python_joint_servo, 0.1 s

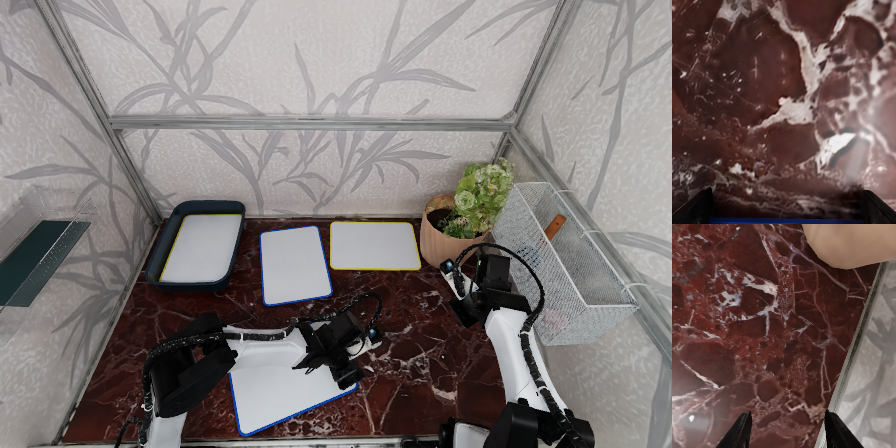R joints -14 70 53 -41 1 -44, 301 -385 151, 51 -15 -85, 38 -84 38, 44. L joints -60 114 68 -14 3 8, 215 -103 15, 18 -46 -87, -94 -35 -1, 84. Camera -121 -34 888, 69 -3 -73, -2 -100 2
right.servo_j([-0.250, 1.228, 0.932, -0.720, 0.017, -0.770])
right.gripper.move(0.044)
left.servo_j([-1.055, 1.987, 1.187, -0.248, 0.058, 0.136])
left.gripper.move(0.084)

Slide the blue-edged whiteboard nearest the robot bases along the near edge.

right.gripper.move(0.045)
left.servo_j([-1.059, 1.893, 1.053, -0.339, 0.091, 0.244])
left.gripper.move(0.085)
